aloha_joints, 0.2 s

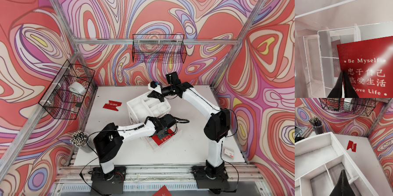R joints 29 116 111 -39 -49 -45, 391 58 269, 5 89 -44, 99 1 13, 0. L joints -61 101 73 -42 -16 5, 239 -15 93, 40 -14 -91, -82 -49 -28, 3. Camera -123 75 879, 63 -1 -77, -1 -100 0
[-1.058, 1.766, 1.272, -0.731, -0.278, 0.096, 0.03, 0.507, 2.024, 1.931, -0.679, -0.857, -0.787, 0.00]

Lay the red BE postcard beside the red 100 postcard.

[-1.042, 1.800, 1.391, -0.977, -0.195, 0.053, 0.19, 0.505, 2.050, 1.908, -0.725, -0.831, -0.791, 0.00]
